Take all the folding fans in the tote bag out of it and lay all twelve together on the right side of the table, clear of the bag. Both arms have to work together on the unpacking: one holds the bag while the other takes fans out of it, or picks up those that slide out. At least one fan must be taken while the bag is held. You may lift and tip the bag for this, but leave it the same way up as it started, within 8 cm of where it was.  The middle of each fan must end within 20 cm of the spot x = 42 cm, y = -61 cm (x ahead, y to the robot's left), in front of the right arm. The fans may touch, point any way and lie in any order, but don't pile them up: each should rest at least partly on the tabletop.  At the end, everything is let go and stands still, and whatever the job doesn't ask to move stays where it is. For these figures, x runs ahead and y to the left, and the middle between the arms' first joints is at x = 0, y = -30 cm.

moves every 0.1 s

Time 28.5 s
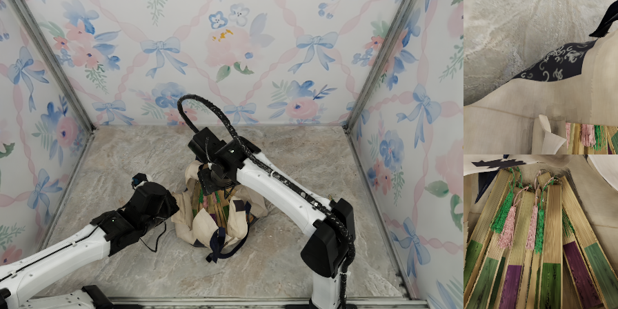C551 R488673359488592536593498537070 L455685353523567571579444526002

R505573501482506496500
R505565505485505499500
R505559507486504502500
R503557507487503504500
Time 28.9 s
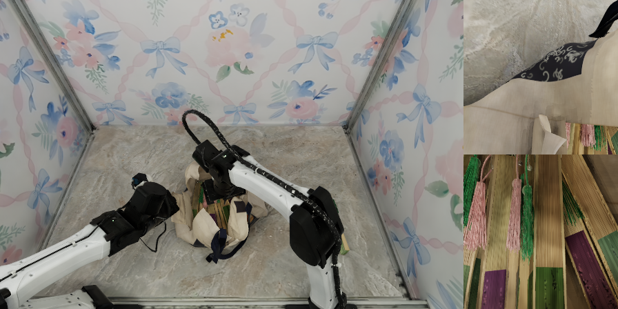C551 R491693361492597522595500532070 L455685353523567571579444526003

R500550506488502504500
R499543504489500504500
R497536502492499504500
R497533499495498503500
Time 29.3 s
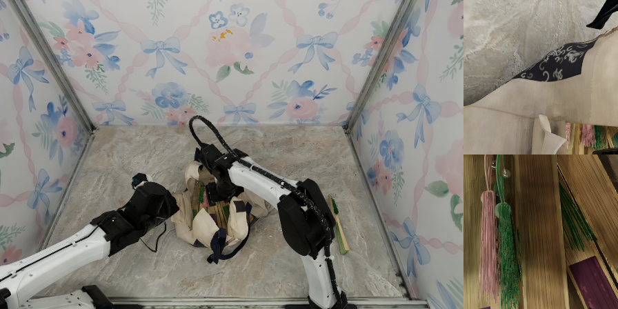C551 R491704364490598515596505529070 L455685353523567571579445526003

R498533497497498502500
R497533498497498501500
R498525498
R499517498
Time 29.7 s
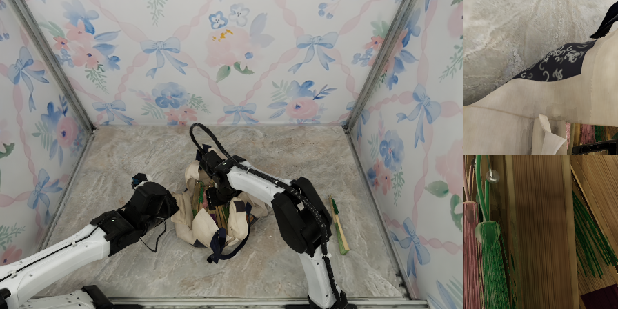C551 R490711364489598514596506529070 L455685353523567571579445526003

R501510497
R501508496
R502509495497498499500
R503509495497498499500
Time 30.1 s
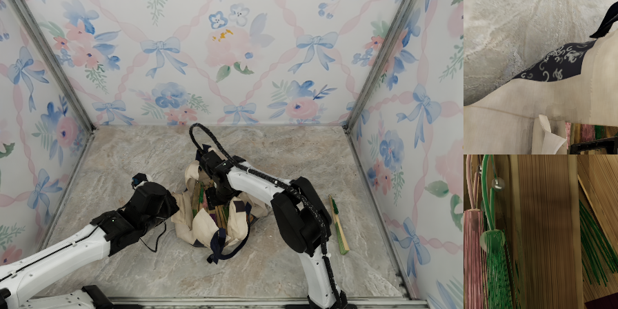C551 R490712364489598514595507529070 L455685353523567571579445526003

R503508495
R503507496
R502505496
R502505496
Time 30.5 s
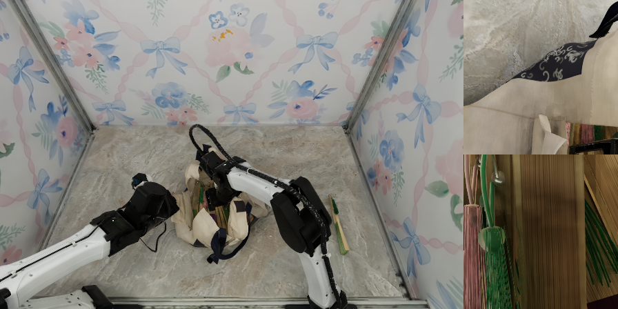C551 R490712364488598513595507531070 L455685353523567571579444526002

R502505497
R502505497
R502504497
R502504497
R502504497
R502504497
R502504497499501499460
R502504497499501499460
R501503498499501499460
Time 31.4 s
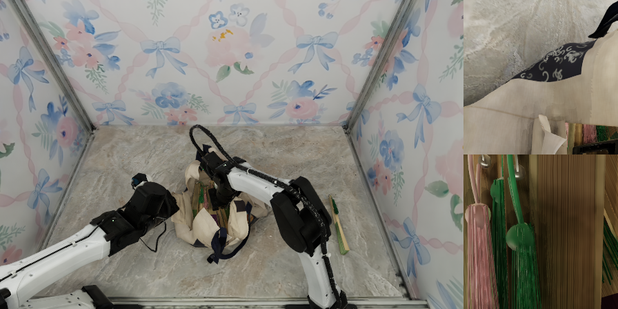C551 R490713364488598513595507531050 L455685353523567571579444527002

R502503498499501499460
R502502498499501499460
R502502498499501499460
R502502498
R502502498
R502502498
R502502498
R502502498
R502502498
R502502498
R502502498
R501491498
R500479499500501499490
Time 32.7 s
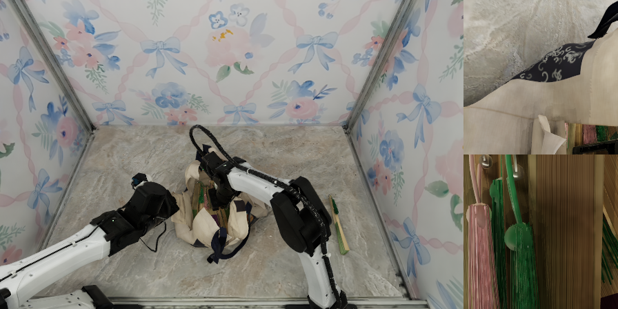C551 R490713363488599512595508531050 L455685354523567571579445526002

R492465494506502498490
R485452488511502497490
R481434488520502499490
R479414489527502503490
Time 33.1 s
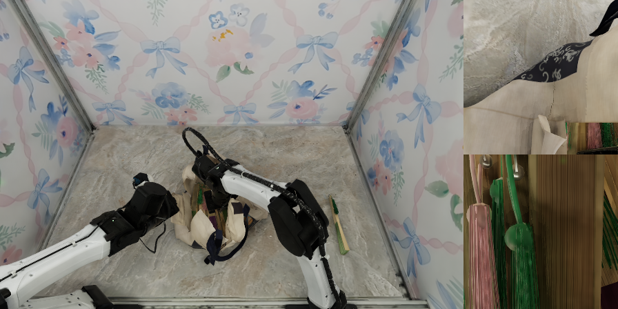C551 R488709360496598519596499529050 L454686353523568570581447524002

R483393494529501508490 L500499501500498497499
R487382497528501511490 L501496503501498496499
R496377502524501510490 L501496503501497497499
R501375507521501508490 L501495503501498497499
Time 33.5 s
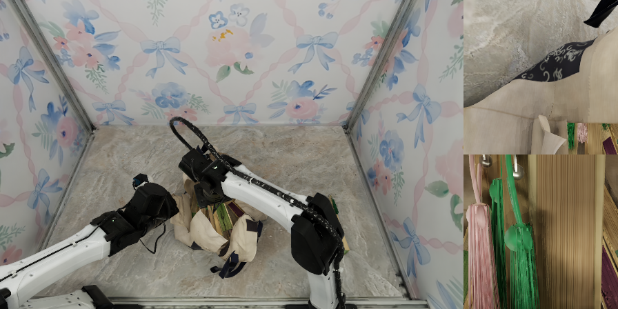C551 R483683358490593536595499531050 L454686353523568569581447525002

R516381510517502507490 L501496503501498497499
R531391511515503505490 L501496503
R557422515509506502490 L501496503
R578446521505508499490 L501496503
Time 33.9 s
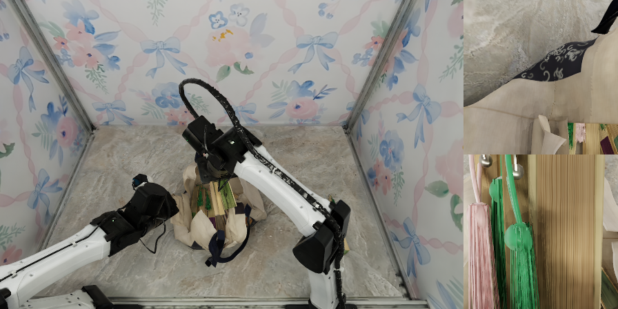C551 R490658363487589543596500527050 L454686353523568569580446526002

R589475516501509499490 L501496502
R587487506501507503490 L501496502
R580507491501504505490 L501496502
R570519489504502508490 L501497502
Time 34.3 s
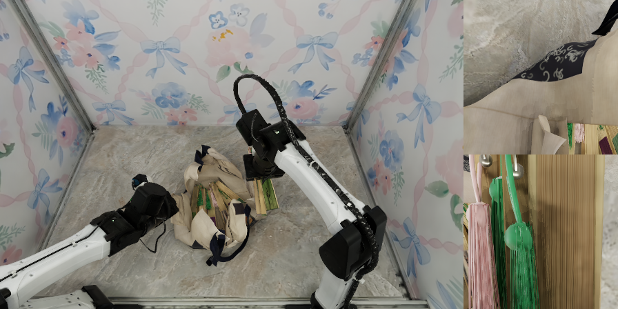C551 R522667362498595531599498513050 L454686353523568570580446527002

R563528491505501510490 L501497502
R559532497507500510490 L501497502
R556531503508500510490 L501497501
R555529505509499508490 L501498500
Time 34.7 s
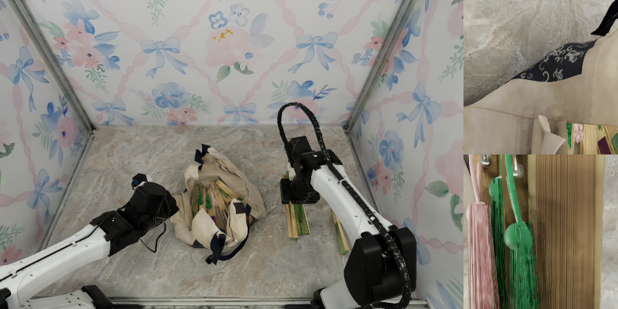C551 R547689353496598518600503503050 L454686353523567570579445526003

R553526507508498506490
R554526507508498504490
R545521510508497503490
R538521512507496501490
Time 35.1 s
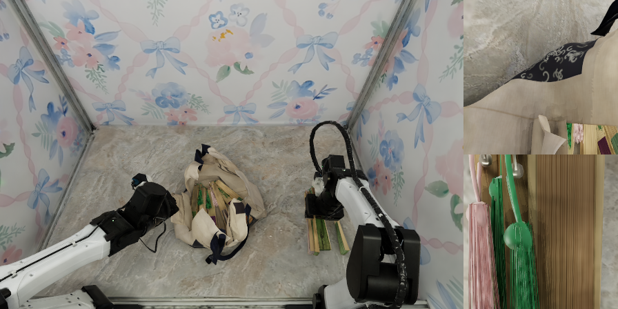C551 R565704348492599511600509495050 L454686353523567570579445526003

R524517517507495500490
R515514519508495499490
R508511521509495499490
R506510521509496499490
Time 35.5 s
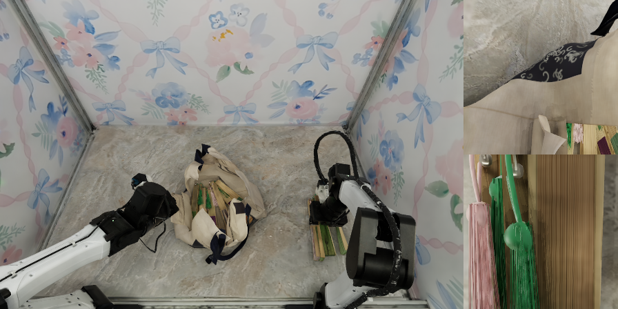C551 R570714347490599507599510497050 L454686353523567570579445526003

R505502521510497498490
R504494521510497498490
R504487520511498498514
R504486520511498498513
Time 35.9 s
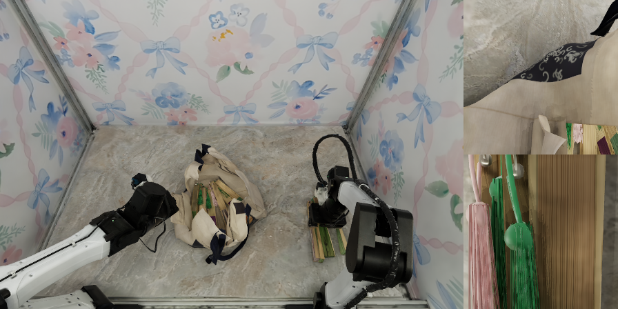C551 R570717348490599506599510498056 L454686353523567570579445526003

R503485520511498498512
R503484518510498498500
R501470514511499499500
R499456512513499499500
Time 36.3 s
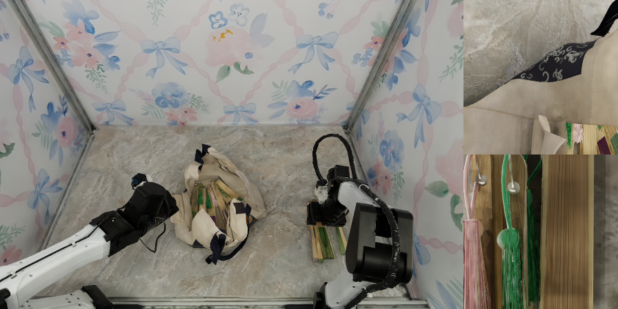C551 R570716349490599510600510499061 L454686353523567570579445526003

R488433514518498499500
R477416517520497498500
R454407524520494498500
R434408527518493499500
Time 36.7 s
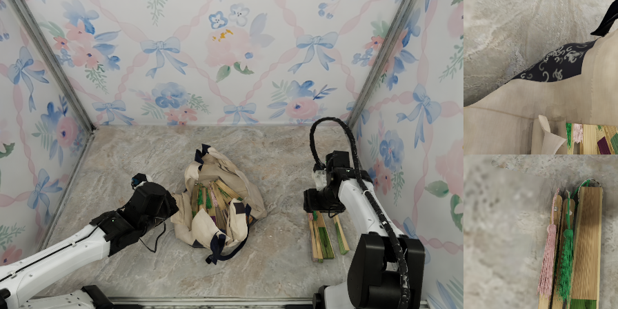C551 R561694355490596526599508508061 L454686353523567570579445526003

R425412527516494499500
R427414525515496499500
R430416525514498498500
R431420525514499498500
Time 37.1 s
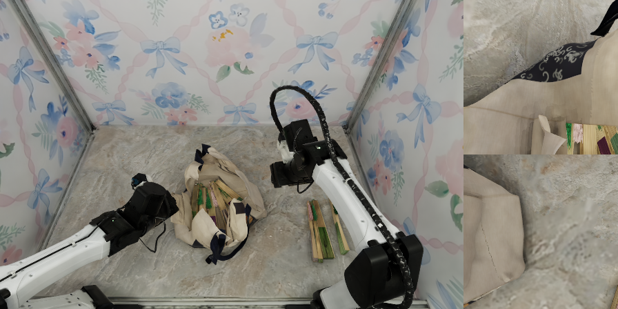C551 R533668366485591539597506523061 L454686353523567570579445526003

R431432513512499498500
R431442502511499498500
R431462483508499498508
R430476471507499498508
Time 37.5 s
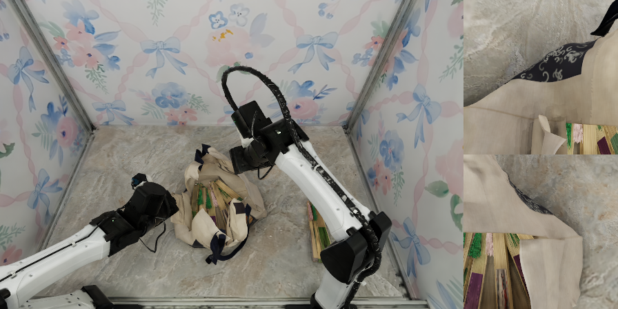C551 R505655366482588545594502533067 L454686353523567570579445526003

R439499466503500498508
R446512470501501499500
R468535488496505498500
R482553502491507497500
